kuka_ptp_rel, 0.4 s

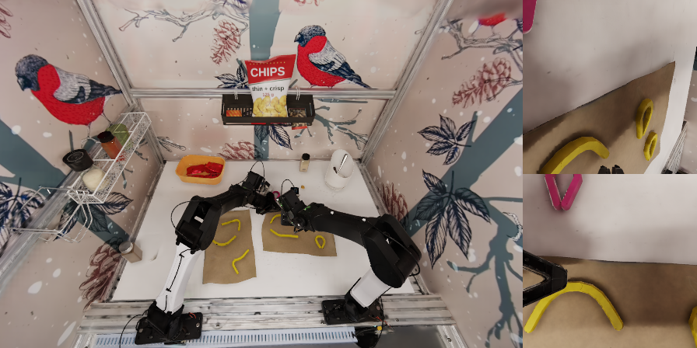R joints 35 93 55 -24 21 34, 342 -143 82, 56 -4 -83, -10 -99 -2, 0. L joints -33 137 103 -21 46 -42, 398 -101 52, -6 -80 -59, -7 -59 81, 0. Camera -112 35 858, 67 -7 -74, -8 -100 2

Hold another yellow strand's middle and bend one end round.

R: PTP_REL {A1 -0.12, A2 0.85, A3 -1.28, A4 1.51, A5 -0.30, A6 -0.35}
L: PTP_REL {A1 -0.01, A2 0.41, A3 -1.30, A4 2.40, A5 0.13, A6 -0.79}
